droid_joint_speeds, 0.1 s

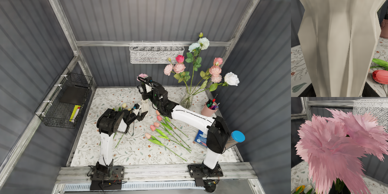R joints 45 105 87 15 15 0, 435 78 342, 86 51 -7, 51 -86 2, 2. L joints -17 125 42 77 33 3, 424 75 79, 63 -77 -9, -77 -63 2, 61. Camera -110 74 887, 64 -1 -77, -2 -100 0

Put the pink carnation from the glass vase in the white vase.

[0.05, 0.08, -0.74, 0.98, 0.09, -0.05, 1.00, 0.00, 0.00, 0.00, 0.00, 0.00, 0.01, 0.43]
